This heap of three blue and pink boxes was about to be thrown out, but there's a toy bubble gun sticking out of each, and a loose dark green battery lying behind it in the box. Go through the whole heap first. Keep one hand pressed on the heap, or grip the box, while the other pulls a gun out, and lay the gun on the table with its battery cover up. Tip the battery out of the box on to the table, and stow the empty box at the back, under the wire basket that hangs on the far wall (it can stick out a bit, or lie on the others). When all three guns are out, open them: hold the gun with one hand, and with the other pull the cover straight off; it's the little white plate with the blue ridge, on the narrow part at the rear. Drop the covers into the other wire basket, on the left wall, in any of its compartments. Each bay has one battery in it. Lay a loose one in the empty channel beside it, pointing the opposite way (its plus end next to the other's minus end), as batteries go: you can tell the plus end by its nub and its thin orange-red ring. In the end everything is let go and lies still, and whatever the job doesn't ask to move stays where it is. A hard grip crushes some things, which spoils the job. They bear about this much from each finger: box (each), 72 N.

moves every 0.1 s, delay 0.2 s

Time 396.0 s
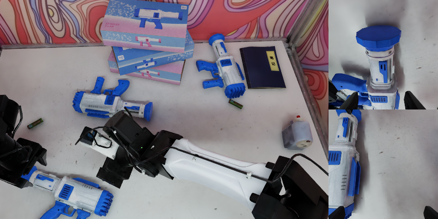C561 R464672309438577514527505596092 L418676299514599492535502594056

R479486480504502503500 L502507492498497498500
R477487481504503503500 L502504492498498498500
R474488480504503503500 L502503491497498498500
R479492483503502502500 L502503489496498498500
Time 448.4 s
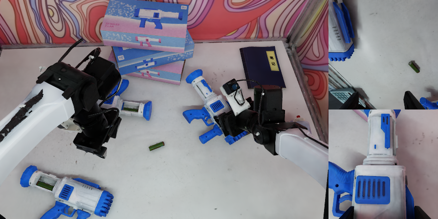C561 R549679348461571559583499556068 L466660312516598491534503594055

R468463483516483505490
R469465480515483505490
R467468472514482505490
R469469477513484506490
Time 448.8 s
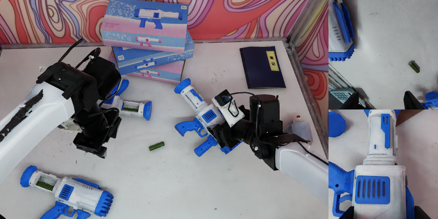C561 R542677340454569556576498565068 L466660312516598491534503594055

R468471477512483506490
R467474476510483505490
R464475470510482505490
R469476476509485506490
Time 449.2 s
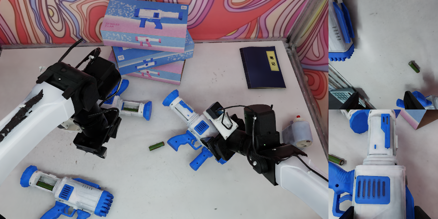C561 R535676330448568551568497574068 L466660312516598491534503594055

R468478477507485505490
R466481478505485504490
R461483474504484504490
R468481480506487504490
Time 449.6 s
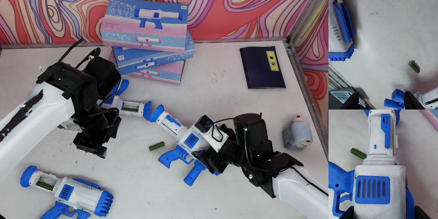C561 R527676321442570543558498582068 L466660312516598491534503594055

R469481484505488504490
R467483485503489503490
R461485483501488501490
R465483489502490503490
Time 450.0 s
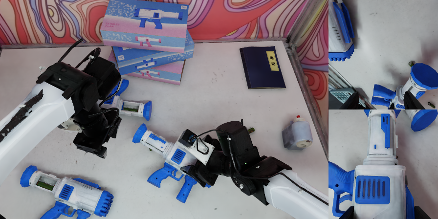C561 R519678311440573531546500589068 L466660312516598491534503594055

R465487492501491503490
R466491492501492503490
R469491495502493503490
R474496498503494505490
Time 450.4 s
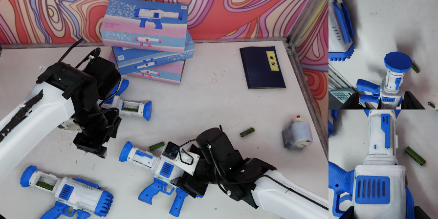C561 R511681304441578520536503593068 L466660312516598491534503594055

R482500505504497507490
R485495510505498508490
R486490510507498509490
R488487507506498508490
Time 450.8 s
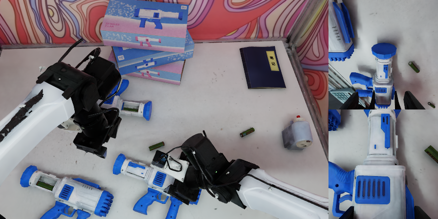C561 R507685299444582514531506595068 L466660312516598491534503594055

R489487506505498508490
R490487506505498508490 L511510496
R490487506505498508490 L521520493
R490487505505498508490 L523524491
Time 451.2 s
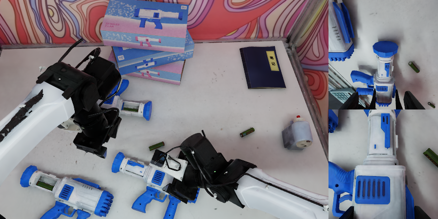C561 R506686301443581515532505595068 L466660312516598491534503594055

R491491504504498507490 L522533489
R492495503503498506490 L521537492
R494498502502499504490 L520537493
R496502501501499503490 L514536496
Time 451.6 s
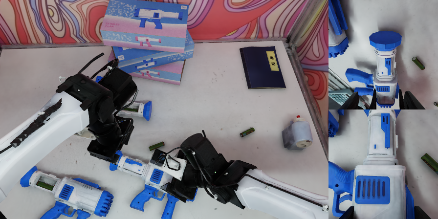C561 R504685302440578517531503595068 L473666310516598491536503593055

R497504500 L508533499
R497506500 L502529500
R497506500 L501525500
R497504500 L500519500
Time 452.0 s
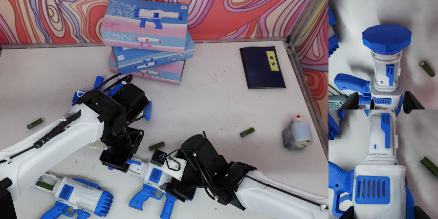C561 R504686302439577518531502595068 L478676308515598491536503593055

R497501500 L499516499
R497502500 L498515498
R497502500 L497516496
R498502500 L497517496
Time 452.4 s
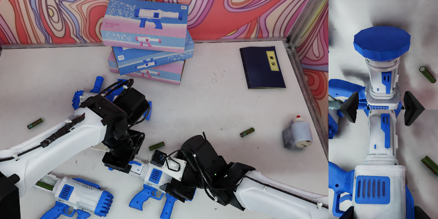C561 R504686302439577518531502595068 L478680309517598492535501594055

R498502499 L497517496
R498501499 L497517496
L496513496
L496510496
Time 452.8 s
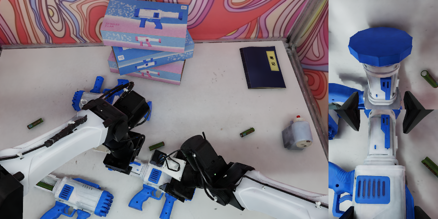C561 R503687302438576518530502595068 L478683309517598492535501594055

L496508496
L496507495
L496507494
L496506495
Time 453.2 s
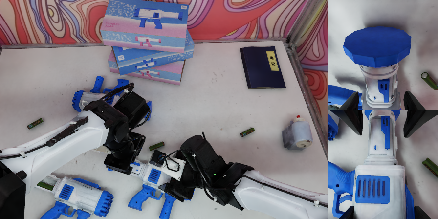C561 R503687302438576518530502595068 L479684309517598493535501594055

L497504497
L499502499
hold
hold
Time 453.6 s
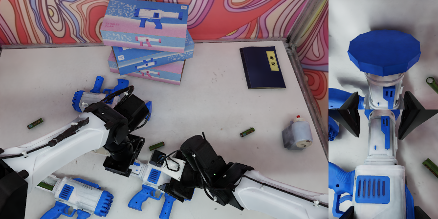C561 R503687302437576518530503595068 L478686308516598491534503594055

hold
L500500500500500500482
L500500500500500500482
L500500500500500500490
hold
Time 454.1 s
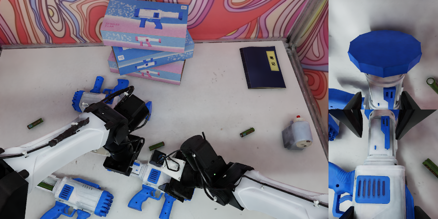C561 R503687302437576518530503595068 L478686308516598491534503594043

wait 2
L500501500
L500503501
L500506501
L500509501
L500511500
L500512500
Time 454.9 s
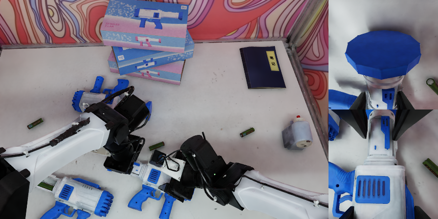C561 R503687302437576518530503595068 L478687308516598491534503594038

L500509501
L499509500
L498508499
L498508499
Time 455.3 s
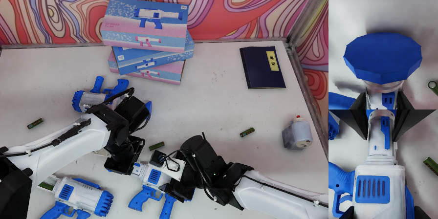C561 R503687302438576517530503595068 L478688308516598491534503594038

L498508499500501501462
L499508499500501501462
L498508499499501501467
L498508499499501501467
L498508499499501501467
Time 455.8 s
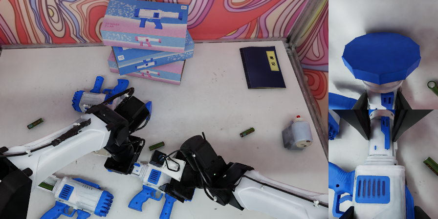C561 R503687302438576517530503595068 L478688308516598491534503594034

R506506496498500497490 L498508499
R511513492496501494490 L498508498
R515519488494501492490 L498508498
R520525484492501489490 L498508499
R523528482491501488490 L498508498
R526532479489501486490 L498508498
R525531479489501487490 L498500499
R525531479489502487490 L498492499
R525531479489502487490 L499484499
R525531479489501487490 L499476500
R525531479489501487490 L497468501
R526532480490502486490 L496463503
R527533481490502485490 L496462504
R527533481490502485490 L496462504502501497490
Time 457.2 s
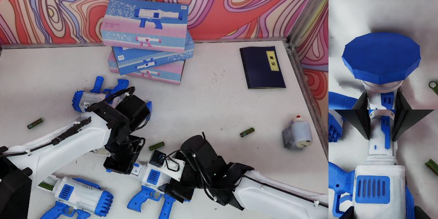C561 R502686301436575516529504596068 L477686307514599490534505594034

R527534481489502484490 L496465504502501497490
R528535480489502484490 L496464504502502497490
R529535480489502483490 L495463504502502497490
R529536480489502483490 L495463504503502497490
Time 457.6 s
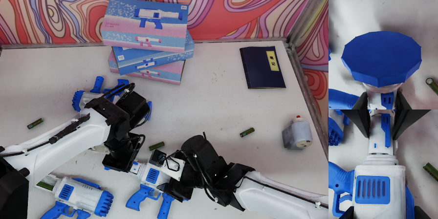C561 R501685302434573517529504596068 L477684308513599489533507594034

R525531481489502486490 L492470503503501498490
R522528482489502488490 L493475501502501498490
R522528482489502488490 L495477502503501498490
R522528482489502488490 L497478503503501498490
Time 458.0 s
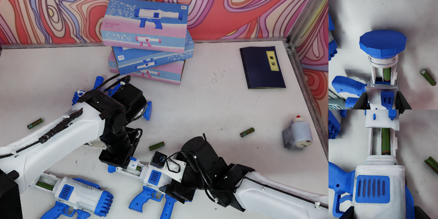C561 R503687301437576517530503596068 L476678309514598488534506594034

R522528482489502487490 L498479503504501497490
R522528482489502487490 L499480503504501497490
R522528482489502488490 L499482503504501497490
R522528482489502488490 L499483503503501498490
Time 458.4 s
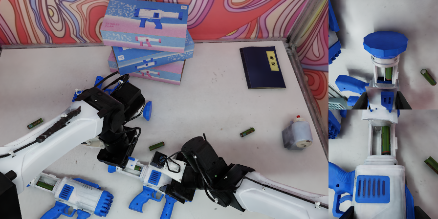C561 R503687301437576517530503596068 L475677308514598488533507594034

R522528482490501487490 L499483503503501498490
R522528482490501487490 L499485503503501498490
R522528482489502488490 L499490502502501498490
R522528482489502488490 L499496500
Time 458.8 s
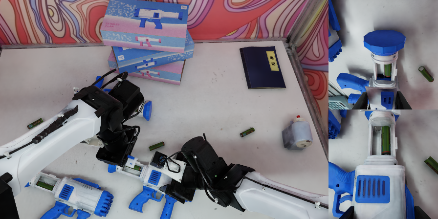C561 R503687301437576517530503596068 L475674309515598489534505594034

R522528482489502488490
R522528482489502487490 L501502501
R522528482489502487490 L501502501
R522528482489502487490 L501502501
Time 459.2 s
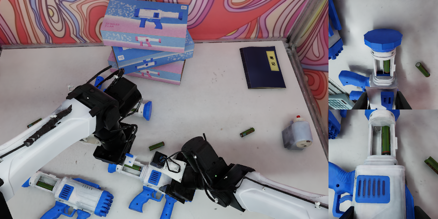C561 R503687301437576517530503596068 L474672309516598491535503594034

R522528482489502488490 L501502501
R522528482490501487490 L501502501
R522528482490501487490 L501502501
R522528482489502487490 L500502500
R522528482489502488490 L500503500
R522528482489502488490 L500503500
R522528482489502487490 L500503500
R522528482489502487490 L500503500
R522528482489502487490 L500502500
R522528482489502487490 L500502500
R522528482489501488490
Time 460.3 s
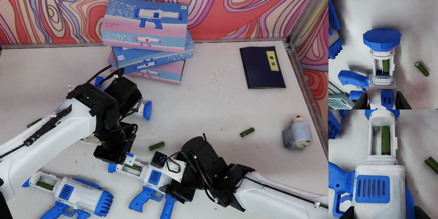C561 R503687301437576517530503596068 L475672309516598491535503594034

R522528482489502487490
R522528482489502487490
R514518488493501492490 L489493507505501503490
R507508495496501496490 L478485514510501506490
R502501499499500498490 L469477521514502509490
R498495503501500501490 L463469524517502510490
R494489506503500503490 L464464523518503509490
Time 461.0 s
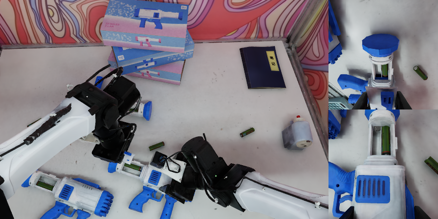C561 R503687301437576517530503596068 L472672311512599493535502594034

R492486508504500504490 L462463522518503510490
R489482511505500506490 L461464521518503511490
R486479513506499507490 L461465522517503512490
R486479513506499507527 L460464523516502513490
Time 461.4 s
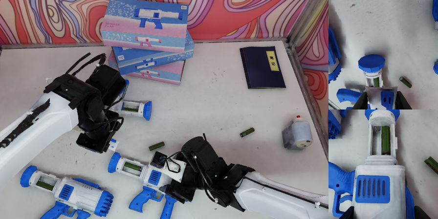C561 R503687301437576517530503596068 L462665319504600508536491593034

R487479513506499507527 L460463524516502514490
R487479513506499507523 L460463524515502515490
R487479513506499507500 L470470515512502512490
R486479512506499507500 L469469515511502513490
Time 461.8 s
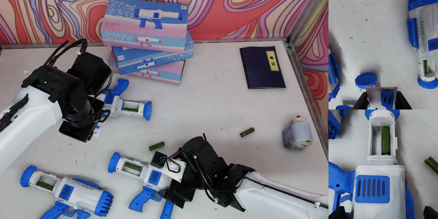C561 R503687301437576517530503595092 L451657326493598520538484591034

R486479512506499507500 L467467516511502515490
R487479512506499507500 L461462521511501517490
R488481511506499507500 L469469516509500514490
R491486507504499505500 L468473516508500515490
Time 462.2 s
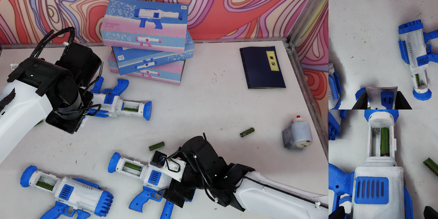C561 R503687302437576518530503595092 L444652330484595526540482590034

R494491503502499503500 L466476516507501517490
R497495501 L461473521508500519490
R499497500 L469477517507500515490
R510485494498500497500 L464471521508500519490
